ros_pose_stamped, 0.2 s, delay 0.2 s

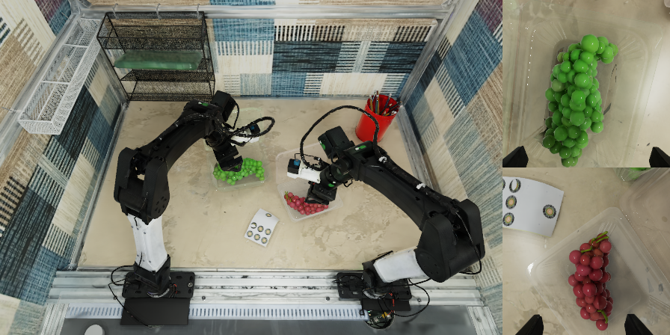R 240 -133 135, 11 38 -92, 96 -29 -1, 60. L 357 101 139, 10 -28 -95, -93 -36 1, 90. Camera -186 28 925, 54 2 -84, 1 -100 -1
right_pose: {position: {x: 0.2397, y: -0.1331, z: 0.1353}, orientation: {x: -0.786, y: -0.585, z: -0.158, w: 0.122}}
right_gripper: {position: 0.0604}
left_pose: {position: {x: 0.3574, y: 0.1013, z: 0.1390}, orientation: {x: 0.816, y: -0.558, z: 0.121, w: 0.089}}
left_gripper: {position: 0.0903}

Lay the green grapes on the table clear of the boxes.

right_pose: {position: {x: 0.2476, y: -0.1235, z: 0.0983}, orientation: {x: -0.761, y: -0.644, z: -0.058, w: 0.052}}
right_gripper: {position: 0.0601}
left_pose: {position: {x: 0.3755, y: 0.0951, z: 0.0902}, orientation: {x: 0.801, y: -0.580, z: 0.115, w: 0.091}}
left_gripper: {position: 0.0857}
